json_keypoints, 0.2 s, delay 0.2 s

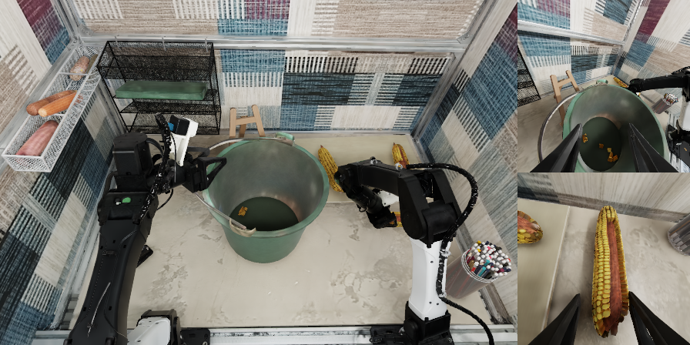R 344 -331 36, -5 -73 -68, -99 -6 13, 65. L 315 183 353, 63 -74 -24, -70 -67 26, 59. Camera -147 94 885, 62 -2 -79, -2 -100 1
{"right": {"points": [350.6, -243.4, 117.5, 386.2, -328.8, 30.1, 302.6, -333.5, 41.5]}, "left": {"points": [239.7, 272.4, 381.8, 287.4, 156.9, 363.4, 342.2, 209.7, 343.0]}}

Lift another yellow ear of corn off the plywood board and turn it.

{"right": {"points": [347.0, -246.1, 113.3, 377.5, -329.7, 23.2, 297.4, -333.1, 35.7]}, "left": {"points": [239.7, 272.4, 381.4, 287.3, 156.8, 363.1, 342.2, 209.5, 342.7]}}
